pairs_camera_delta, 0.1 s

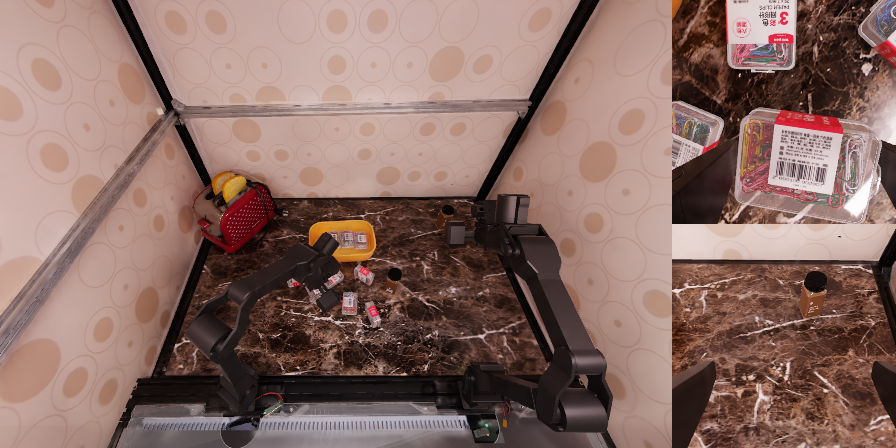R 367 13 758, 2 -16 99, 100 -1 -2, 86. L -58 202 873, 8 49 87, 58 69 -43, 68. Camera 876, -1 -64 -77

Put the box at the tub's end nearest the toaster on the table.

R: position x=+0 y=+0 z=+0 rotation rx=+0.1 ry=+0.0 rz=+0.1 | L: position x=+0 y=+3 z=+4 rotation rx=+0.0 ry=+0.0 rz=-0.2 grip=-15
